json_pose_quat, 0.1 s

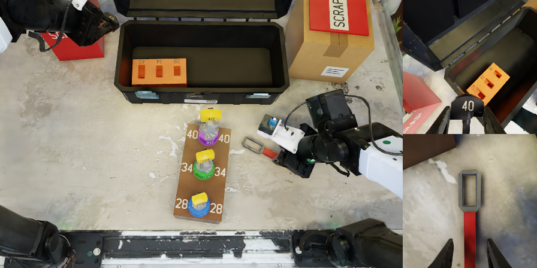R 212 -196 38, 19 34 -92, 87 -49 0, 36. L 441 194 219, 52 -48 -71, -68 -74 0, 39. Camera 4 9 721, 35 -2 -94, -1 -100 2
{"right": {"position": [0.212, -0.196, 0.038], "rotation": [0.100, -0.847, -0.494, -0.170], "gripper": 0.036}, "left": {"position": [0.441, 0.194, 0.219], "rotation": [0.138, 0.862, -0.335, 0.355], "gripper": 0.039}}

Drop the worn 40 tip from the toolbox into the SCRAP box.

{"left": {"position": [0.479, 0.269, 0.257], "rotation": [0.064, 0.884, -0.163, 0.434], "gripper": 0.028}}
